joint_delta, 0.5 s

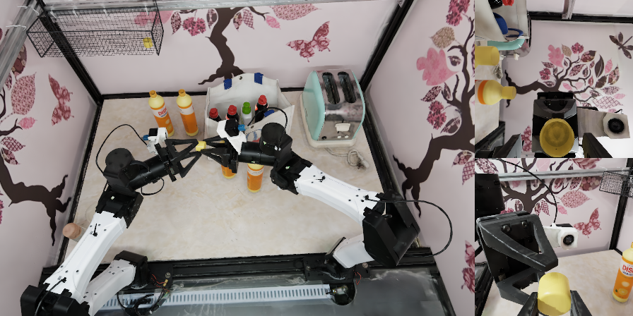R joints 42 83 57 25 -37 0, 267 67 327, 20 98 -1, 98 -20 -2, 27. L joints -16 55 38 16 46 -91, 262 98 324, 46 -89 -2, 3 0 100, 50. Camera -136 -8 962, 50 -1 -87, -4 -100 -2

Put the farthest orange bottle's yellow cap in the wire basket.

R500500500500500500473 L484518510513470504492
